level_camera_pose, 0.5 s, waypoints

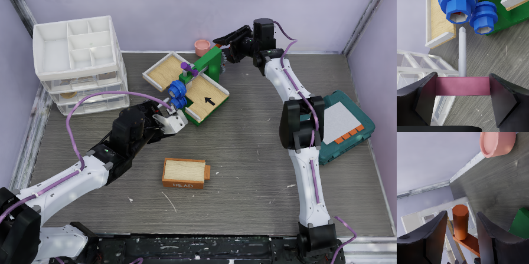R 76 838 810, -58 42 70, 31 90 -29, 36. L -127 793 509, 38 37 85, 47 71 -52, 64. Camera 980, 0 87 49, 100 0 0
R519709453442542570531590471036 L468698377538537585547571448064

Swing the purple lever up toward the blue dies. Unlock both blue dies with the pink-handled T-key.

R520709453444543571531590470028 L469697379536537586549571449051
